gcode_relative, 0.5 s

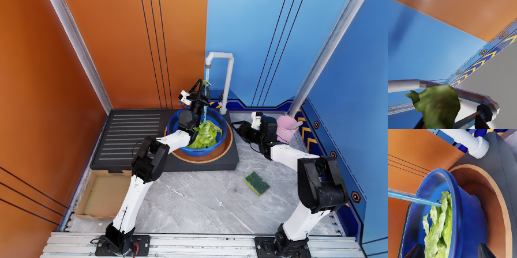R 478 -167 169, 73 57 -37, 4 -58 -82, 51. L 570 0 358, 75 -24 61, -39 59 71, 43. Camera -121 31 860, 65 1 -76, 1 -100 0

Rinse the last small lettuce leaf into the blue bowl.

T2 G91 G1 X0.5 Y0.2 Z3.6 A-3.2 B-1.1 C-1.0 S41.2
